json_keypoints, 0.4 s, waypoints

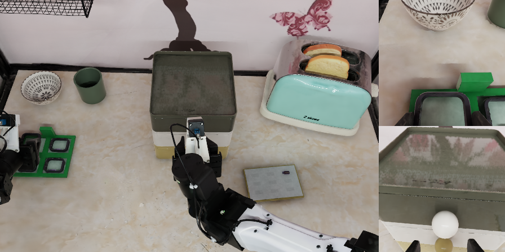R 397 -18 189, 94 10 -32, 10 -99 1, 44. L 468 422 46, 84 -2 -54, -2 -100 0, 49. Camera 5 0 867, 54 -1 -84, 1 -100 2
{"right": {"points": [283.8, -29.5, 227.1, 393.6, 14.0, 188.7, 400.4, -49.9, 189.4]}, "left": {"points": [367.6, 425.2, 110.6, 467.6, 387.7, 45.8, 469.3, 457.1, 45.5]}}

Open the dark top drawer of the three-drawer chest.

{"right": {"points": [284.2, -29.1, 226.3, 393.9, 14.4, 187.6, 400.7, -49.6, 188.4]}, "left": {"points": [367.4, 425.4, 110.6, 467.1, 395.4, 45.1, 468.4, 449.6, 44.7]}}
